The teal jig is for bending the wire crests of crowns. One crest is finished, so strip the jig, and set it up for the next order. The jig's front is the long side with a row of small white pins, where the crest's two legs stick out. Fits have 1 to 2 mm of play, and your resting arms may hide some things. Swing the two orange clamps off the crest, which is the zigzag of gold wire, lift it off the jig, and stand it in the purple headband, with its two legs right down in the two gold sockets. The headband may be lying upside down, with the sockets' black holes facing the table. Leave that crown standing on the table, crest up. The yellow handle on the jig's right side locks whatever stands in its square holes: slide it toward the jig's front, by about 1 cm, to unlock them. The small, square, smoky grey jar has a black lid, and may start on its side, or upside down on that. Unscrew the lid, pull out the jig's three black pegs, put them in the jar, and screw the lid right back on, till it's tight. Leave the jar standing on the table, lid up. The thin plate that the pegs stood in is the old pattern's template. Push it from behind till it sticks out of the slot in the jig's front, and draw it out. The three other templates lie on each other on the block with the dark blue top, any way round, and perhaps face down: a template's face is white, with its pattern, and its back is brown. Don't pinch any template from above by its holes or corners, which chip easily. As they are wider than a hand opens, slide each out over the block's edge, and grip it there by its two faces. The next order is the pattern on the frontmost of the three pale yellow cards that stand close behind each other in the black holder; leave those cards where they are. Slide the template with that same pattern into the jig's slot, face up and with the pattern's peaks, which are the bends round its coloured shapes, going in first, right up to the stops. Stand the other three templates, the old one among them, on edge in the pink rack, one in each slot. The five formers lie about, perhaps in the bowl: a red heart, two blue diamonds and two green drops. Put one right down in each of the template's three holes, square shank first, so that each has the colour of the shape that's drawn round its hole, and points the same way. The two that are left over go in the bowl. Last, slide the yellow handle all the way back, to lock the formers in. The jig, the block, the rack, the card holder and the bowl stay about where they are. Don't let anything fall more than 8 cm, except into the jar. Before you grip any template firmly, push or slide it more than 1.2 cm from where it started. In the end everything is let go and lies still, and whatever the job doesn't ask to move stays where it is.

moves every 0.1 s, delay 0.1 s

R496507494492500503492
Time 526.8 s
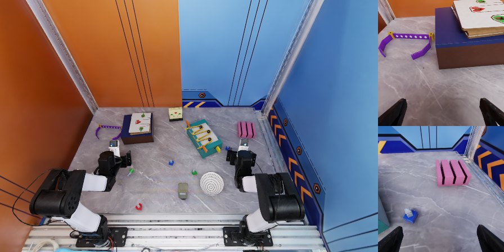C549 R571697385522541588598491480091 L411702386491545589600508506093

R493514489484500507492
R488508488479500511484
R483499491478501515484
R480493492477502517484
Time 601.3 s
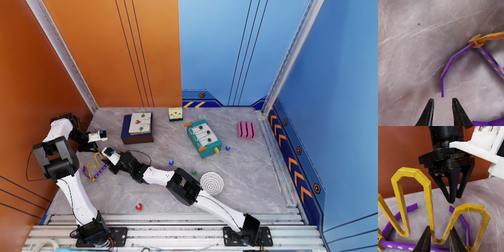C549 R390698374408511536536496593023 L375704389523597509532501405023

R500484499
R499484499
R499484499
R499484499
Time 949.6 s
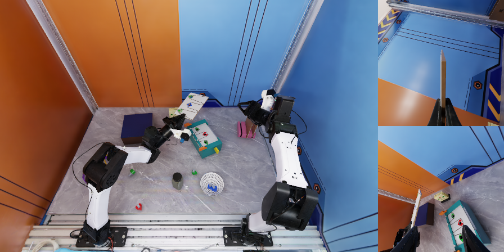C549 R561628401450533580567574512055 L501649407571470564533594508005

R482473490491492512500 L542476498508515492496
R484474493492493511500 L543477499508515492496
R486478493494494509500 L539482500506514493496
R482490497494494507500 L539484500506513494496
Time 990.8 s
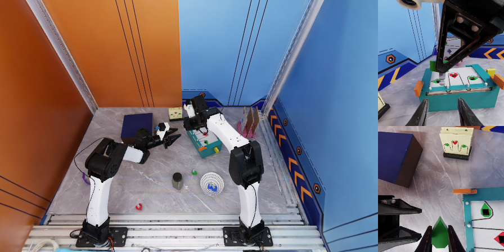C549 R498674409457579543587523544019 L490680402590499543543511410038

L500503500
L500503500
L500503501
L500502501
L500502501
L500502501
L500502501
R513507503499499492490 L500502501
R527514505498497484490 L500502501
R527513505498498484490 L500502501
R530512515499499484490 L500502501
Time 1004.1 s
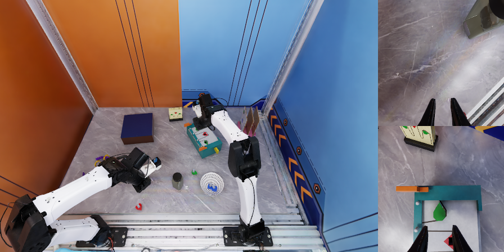C549 R516684418478587544589499546030 L455693335519596519563503423019

R500505500 L473500458488493517500
L475499460489494516500
L478499465490495514500
L481501468492496513500
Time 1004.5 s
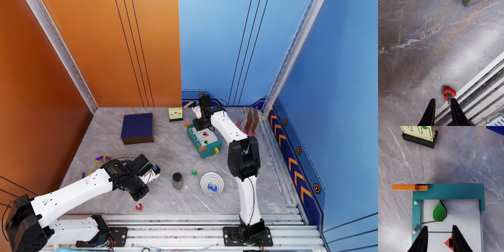C549 R516686418479588543589499546030 L451693324507599510565503424019

L483502472493497512500
L486502475494498511500
L485505481495497509500
L485507486496497508500
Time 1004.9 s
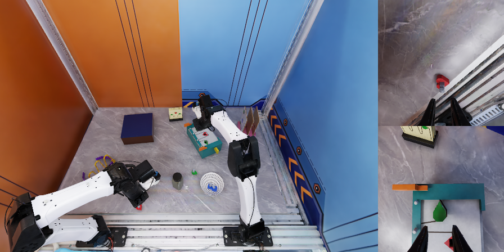C549 R516686418479588543589499546030 L450694319501600506565504424019

L485509489496497507500
L484512488496498508500
L483515488496498508500
L484515488496499508500
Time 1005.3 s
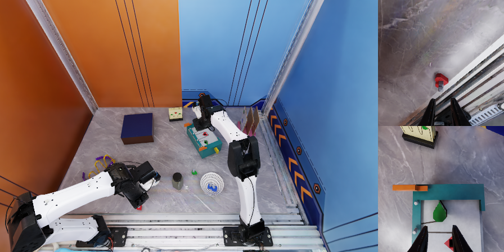C549 R516686418478588543589499546030 L450695319499600505566504425019

L485511489496499507500
L486508490497499506500
L486507490497499506500
L486507489497499506500
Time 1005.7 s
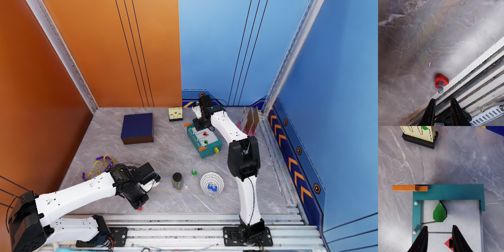C549 R516686418478588543589499546030 L449696318499600505566504425019

L486506489497499506500
L488504491497499505500
L491501494498499504500
L494500496
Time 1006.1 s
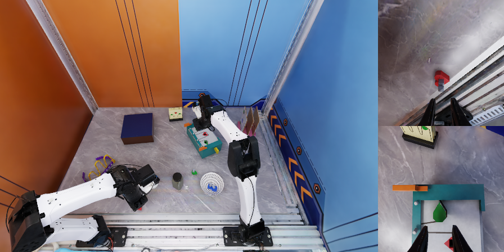C549 R516686418478588543589499546030 L447698317495600502566505425019

L496500497
L498500498
hold
hold
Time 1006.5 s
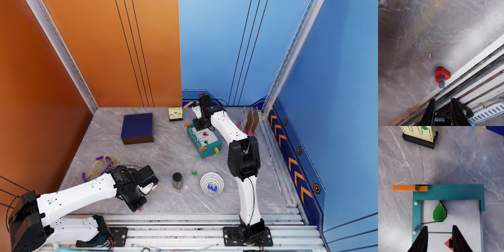C549 R516686418478588543589499546030 L446698316493600502566506425019

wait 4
L502509503500500498500
L504516505500501496500
L505519506500501495500
L506516506500501495500
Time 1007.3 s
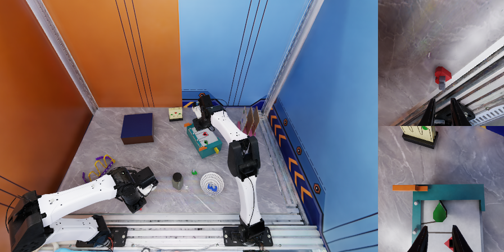C549 R516686418478588543589499546030 L445702315493600501566506425019

L506513505500501495500
L505512504499501497500
L504510503498501497500
L504510502
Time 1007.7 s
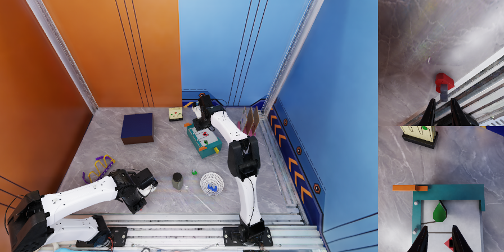C549 R516686418478588543589499546030 L445705316495600502566505425019

L503511501498501499500
L502512499
L502510500
L502507500
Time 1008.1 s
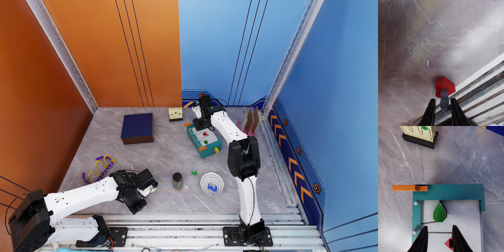C549 R516686418478588543589499546030 L444708316495600501566504425019

L503504501
L504503501
L503502501
L503502501
